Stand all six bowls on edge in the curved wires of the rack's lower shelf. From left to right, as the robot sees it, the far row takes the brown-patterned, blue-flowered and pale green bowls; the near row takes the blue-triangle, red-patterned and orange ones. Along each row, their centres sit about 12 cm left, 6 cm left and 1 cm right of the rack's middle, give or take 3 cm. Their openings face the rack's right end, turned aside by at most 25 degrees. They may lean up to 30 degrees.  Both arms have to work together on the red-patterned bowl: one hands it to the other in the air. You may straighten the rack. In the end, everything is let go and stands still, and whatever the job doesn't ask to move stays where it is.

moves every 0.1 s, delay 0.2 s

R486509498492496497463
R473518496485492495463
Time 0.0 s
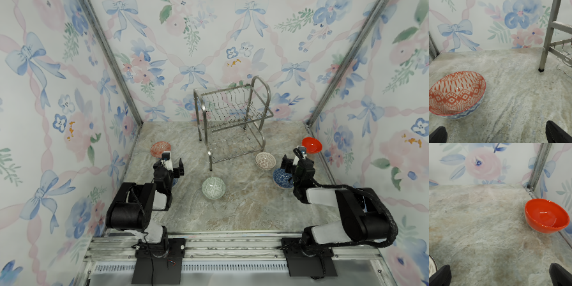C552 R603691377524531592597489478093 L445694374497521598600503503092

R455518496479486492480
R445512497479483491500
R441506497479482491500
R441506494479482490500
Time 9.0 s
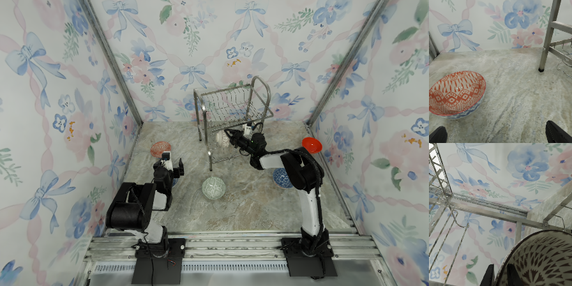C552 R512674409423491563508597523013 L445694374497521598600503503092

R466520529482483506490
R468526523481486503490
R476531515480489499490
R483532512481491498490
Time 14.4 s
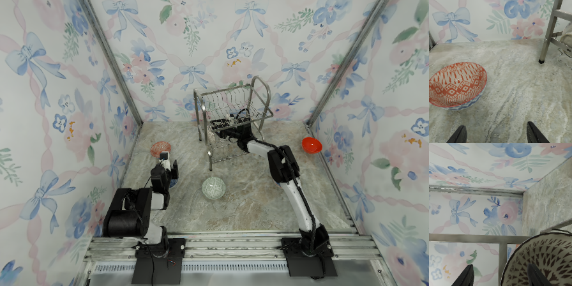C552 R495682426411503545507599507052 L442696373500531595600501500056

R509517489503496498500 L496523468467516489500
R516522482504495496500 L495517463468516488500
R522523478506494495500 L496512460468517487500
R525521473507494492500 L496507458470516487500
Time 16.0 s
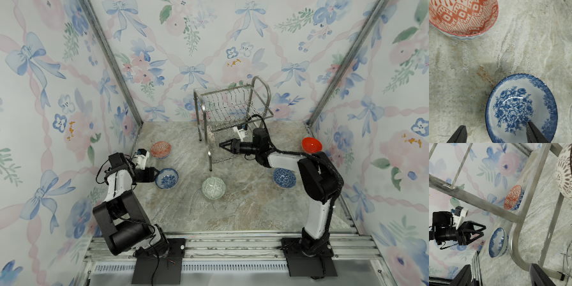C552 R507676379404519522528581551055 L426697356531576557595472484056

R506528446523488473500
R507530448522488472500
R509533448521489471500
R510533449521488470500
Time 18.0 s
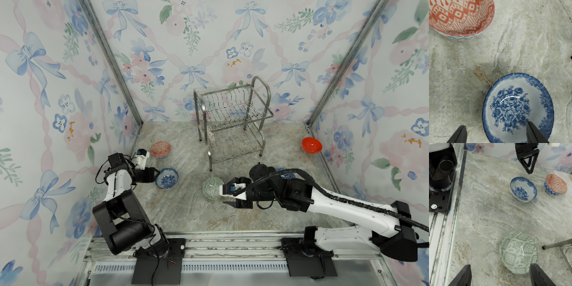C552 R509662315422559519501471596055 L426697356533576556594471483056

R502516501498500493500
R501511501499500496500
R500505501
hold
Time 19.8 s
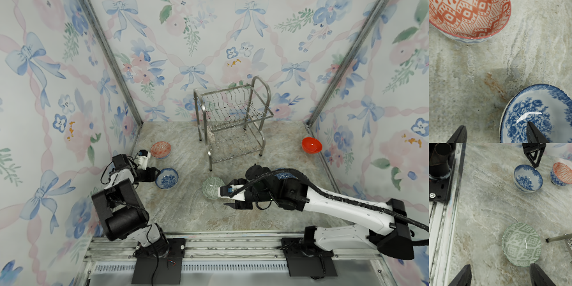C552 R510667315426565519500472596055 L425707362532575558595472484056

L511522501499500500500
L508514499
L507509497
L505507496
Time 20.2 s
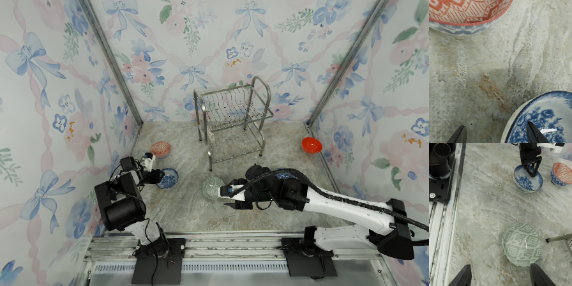C552 R510667315426565519500472596055 L427714364532575558595472484056

L506507495
L506507494497501499460
L506508494497501499460
L506507494497501499462
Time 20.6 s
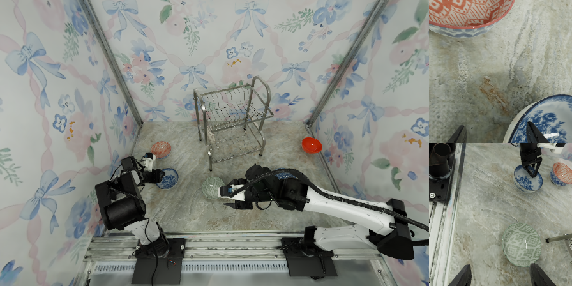C552 R510667315426565519500472596055 L427714364531575559595473484047

L504506495498501499483
L503504497499501500488
L503503497499501500488
L503503496498500500488
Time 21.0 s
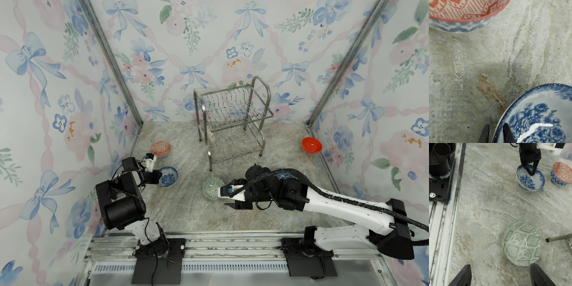C552 R510668315426565519500472596055 L428715364532575558595472484012

L503489491496501499490
L503475485494501498490
L508468486495505499490
L511461495501509500490
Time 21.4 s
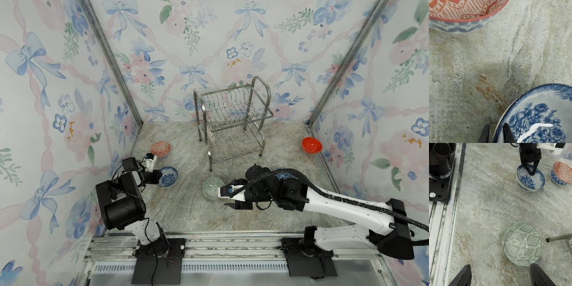C552 R510668315427565518500472596055 L429715363532576556594471485012

L521459502504513501490
L531460502505516500490
L547457498504519499490
L556454496504520498490
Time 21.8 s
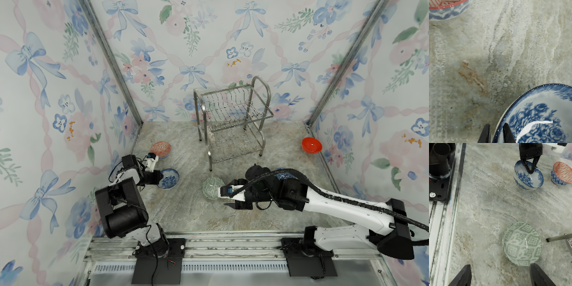C552 R510668315427565518500472596055 L433709358537580548593470479012

L564450494505522498490
L567450492505522497490
L568452490505521497490
L568453489505520496490
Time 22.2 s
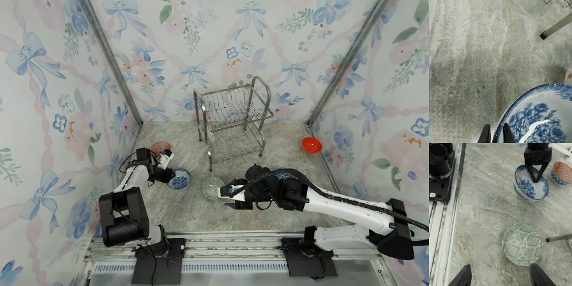C552 R510668315426565519500472596055 L452701356547580538585470457012

L568456488505519496490
L568458488505518496490
L563462489505516496490
L559465490505515496490
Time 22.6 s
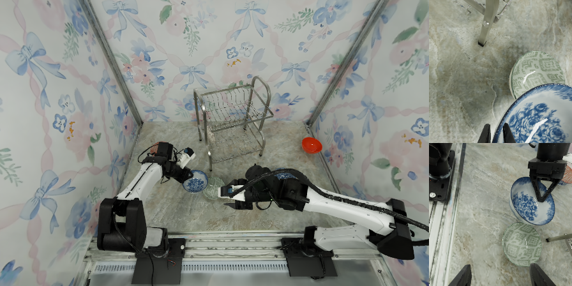C552 R510668315426565519500472596055 L476693350556579524570470436012

L550469492505512496490
L545473494505510496490
L536476496504508496490
L531476499504506495490
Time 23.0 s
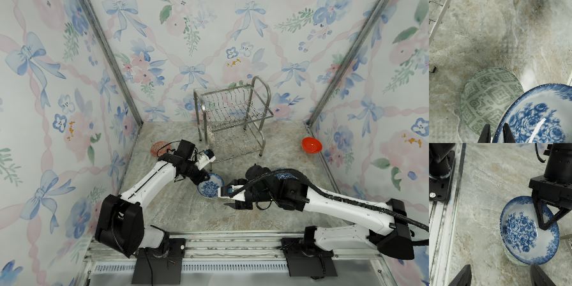C552 R510668315426565519500472596055 L494687344560579513555471422012

L520477505504503495490
L513478508504500495490
L508479509504499495490
L506479509504499495490
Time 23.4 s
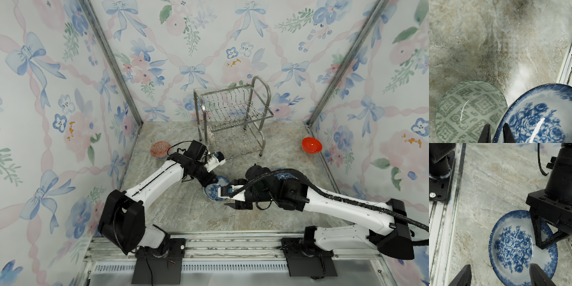C552 R510668315426565519500472596055 L502686341561579508549471418012

L506479509504499495490
L506479509504499495490
L506482508504499495490
L504488504503500496490
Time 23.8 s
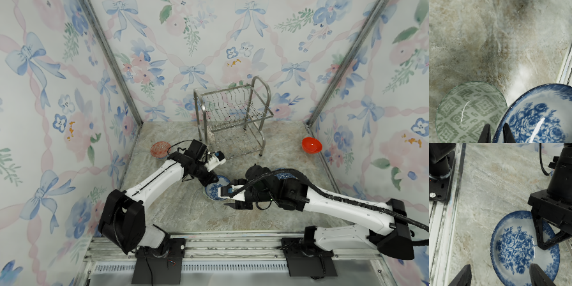C552 R510668315426565519500472596055 L503685341561579509549471418012

L503493501502500497490
L503494500502501497490
L503494500501501497490
L502495500
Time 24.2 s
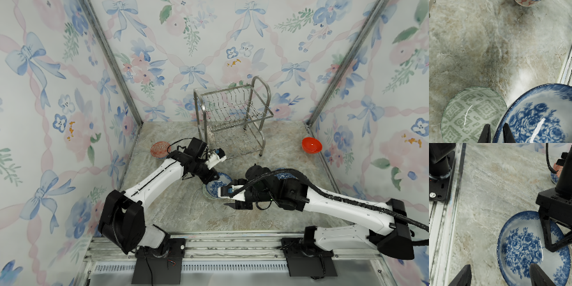C552 R510668315426565518500472596055 L503683343562577511550472418012

L501496499
L501497500
hold
hold
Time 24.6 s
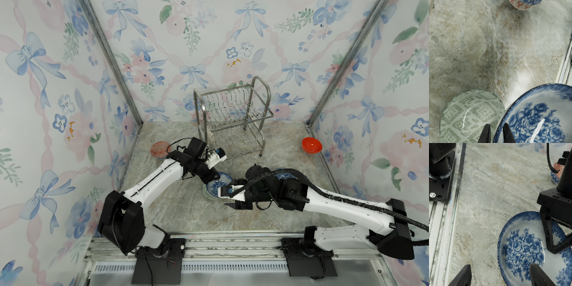C552 R510668315426565518499472596055 L504682343564576511548471417012

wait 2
R488502503498500501500
R475504506496500503500
R470514509497500503500
R469519511498501503500
R474516510500501504500
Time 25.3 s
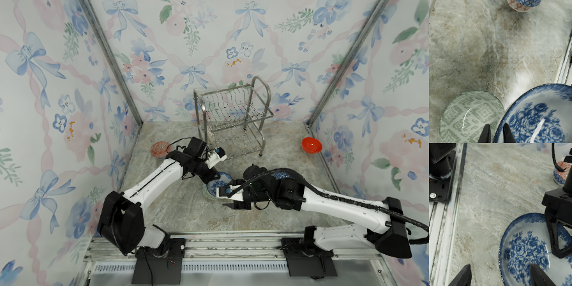C552 R508670315427566517499474597055 L504681343565576511548471417012

R479517508500501503500
R485518505
R489517503499501500500
R492511502
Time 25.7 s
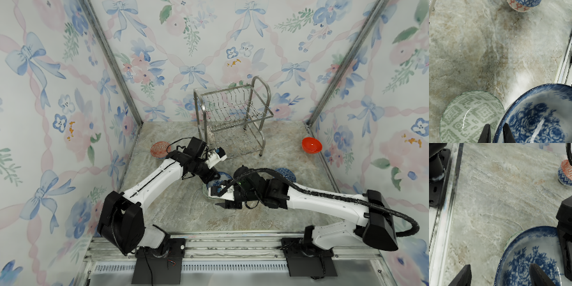C552 R502676318426566516499475597055 L504681343565576511548471417012

R493506502
R495504501
R496505501
R496506500499500500460
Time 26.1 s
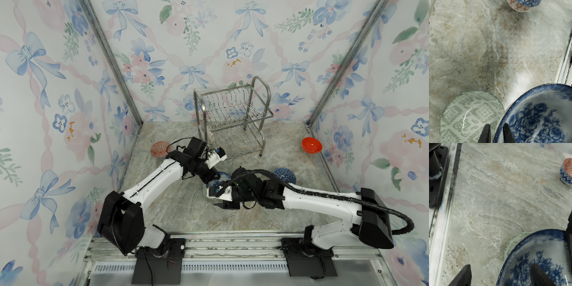C552 R500679318426565517499475597055 L504681343565576511548471417012

R496506500499500499460
R497505500499500499463
R498504499499500499483
R500502500499501500486
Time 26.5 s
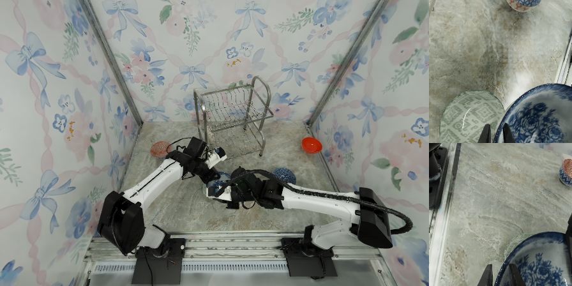C552 R499679319426565516499475597015 L504681343564576511548471417011

R500502500499501499486
R500502500499501500486
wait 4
L500500501500499500533
L500500501500499500533
L500500500501499500525
R499491501503499501490 L498503498
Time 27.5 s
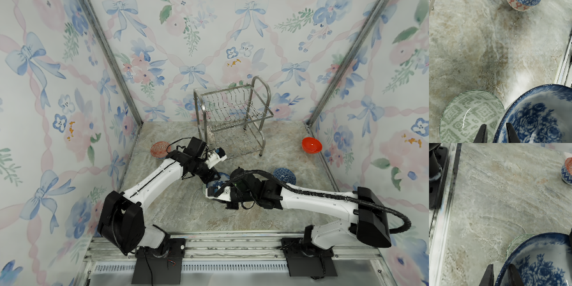C552 R499681318427566516500477597014 L504681343565575511548471417030

R496485502504498503490 L498504496
R496485502504498503490 L497505496
R496485503504498503490 L490495492497502503512
R496486503504499503490 L483485489495502504512
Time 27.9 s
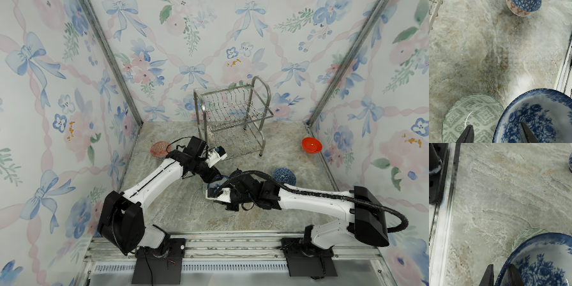C552 R500684318429569515501480598014 L505680344565575512548471417043

R497486502503499503490 L479466494498502502507
R498489502502499503490 L479450502503501499500
R499492501 L464456499512496493500
R499497501 L450469492519490489500
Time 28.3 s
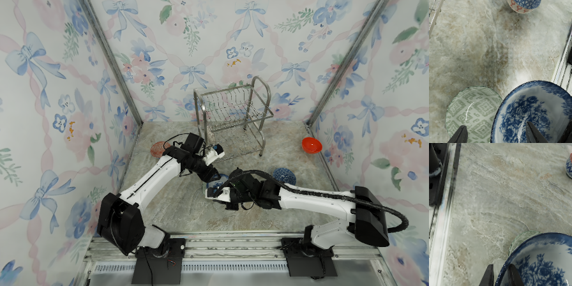C552 R499682318428567515500477597014 L501674344564576512549471418055

R495491510497503509490 L435491480521486489500
R491483520495505518490 L434500477522486490500
R491478535492509527490 L441506480522487492500
R495479545489512532490 L448509483521487493500
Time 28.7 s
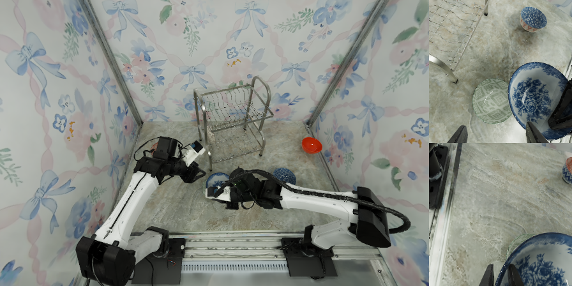C552 R499679319425564516500476597014 L483665341567565536560481422055

R500483549486512533490 L458511484520488495500
R501483548486511534490 L465510485519489496500
R502485548485510534490 L472509488516490498500
R505489547485510533490 L476511492513490499500
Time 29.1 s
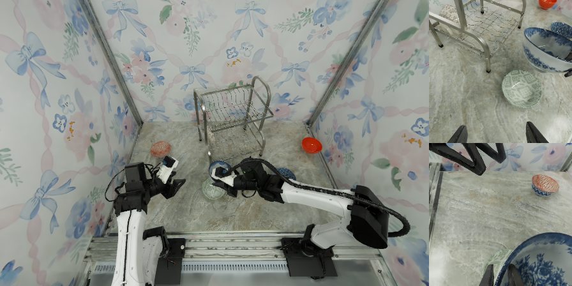C552 R499672334413543524520487597014 L463668335558551564577493436055

R507493543485509530490 L488507494508496499500
R509494539487508528490 L498504497505501499500
R509499531489506522490 L504500498502504499500
R509506525490505517490 L504502498501503499500
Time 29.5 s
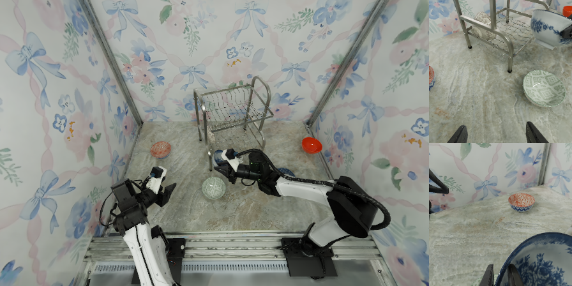C552 R501670351408521533535508593014 L454671332548542577585500447055

R507508514492502511490 L503503499
R504509505494500506490 L502503499
R503509500496499503490 L502502499
R503510498497499502490
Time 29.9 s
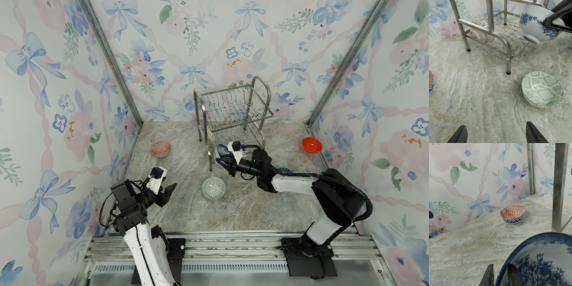C552 R503669359408509537538520590014 L455671332550540577584500446055

R503512499497500501490
R503513499
R503514500
R503512500
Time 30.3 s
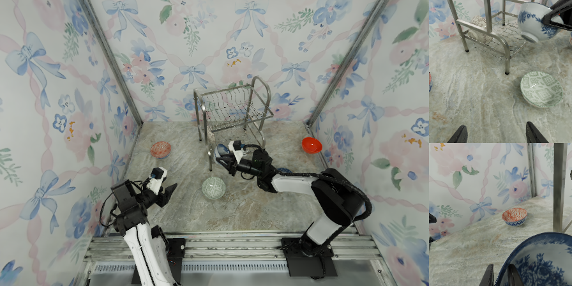C552 R503668359407507537537522590014 L455671332551540576583500445055

R502506501
hold
hold
hold
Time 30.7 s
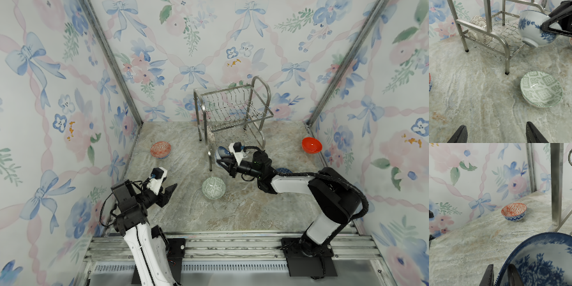C552 R503672359407509537538525589014 L455671332551540576583500445055

hold
hold
R504491515496501511490
R507482531491502521490
R514483550485504528490
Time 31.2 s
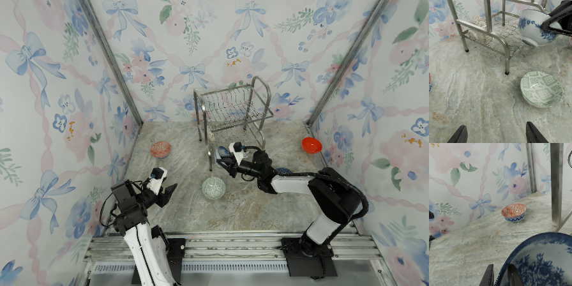C552 R503671359407508537537525589014 L455671332551540576583500445055

R516481561483505532490
R516481562482505534490
R516485559482504533490
R513494552481502529490
